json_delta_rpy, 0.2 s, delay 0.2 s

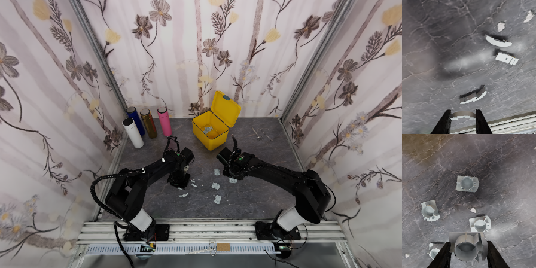R 261 -112 92, 34 -7 -94, -27 -96 -3, 41. L 198 158 57, -13 -5 -99, -26 -96 8, 28. Camera -131 62 897, 63 -1 -77, -1 -100 1

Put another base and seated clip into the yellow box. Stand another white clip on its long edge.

{"right": {"position": {"x": 53.3, "y": 5.9, "z": 23.1}, "rotation": {"roll": -1.2, "pitch": -5.1, "yaw": 7.7}, "grip": 0.35}, "left": {"position": {"x": 12.6, "y": -6.3, "z": 3.2}, "rotation": {"roll": -3.6, "pitch": -7.8, "yaw": -11.2}, "grip": 0.23}}
